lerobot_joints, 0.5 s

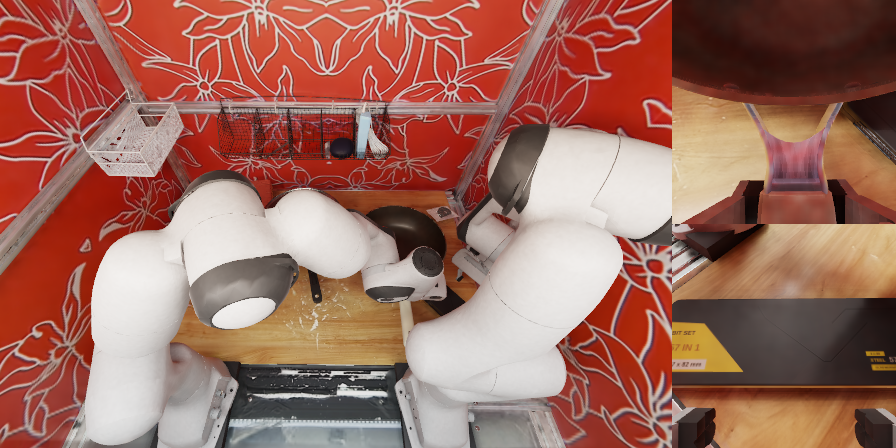R joints -6 11 -27 -155 19 142 -134, 265 -477 68, -25 29 -92, 78 63 -1, 78. L joints -70 31 2 -118 17 153 -34, 231 -252 85, 16 -2 -99, -8 -100 1, 29. Camera -121 -51 876, 62 0 -78, 1 -100 0
{"right_j1.pos": -5.7, "right_j2.pos": 11.4, "right_j3.pos": -26.7, "right_j4.pos": -155.1, "right_j5.pos": 19.0, "right_j6.pos": 142.3, "right_j7.pos": -134.2, "right_grip.pos": 100, "left_j1.pos": -69.6, "left_j2.pos": 31.2, "left_j3.pos": 1.7, "left_j4.pos": -118.2, "left_j5.pos": 16.8, "left_j6.pos": 153.2, "left_j7.pos": -33.6, "left_grip.pos": 38}

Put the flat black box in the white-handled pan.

{"right_j1.pos": -5.6, "right_j2.pos": 10.7, "right_j3.pos": -26.7, "right_j4.pos": -155.6, "right_j5.pos": 19.3, "right_j6.pos": 142.4, "right_j7.pos": -134.1, "right_grip.pos": 100, "left_j1.pos": -69.3, "left_j2.pos": 33.5, "left_j3.pos": 2.4, "left_j4.pos": -118.0, "left_j5.pos": 17.5, "left_j6.pos": 154.7, "left_j7.pos": -33.9, "left_grip.pos": 0}
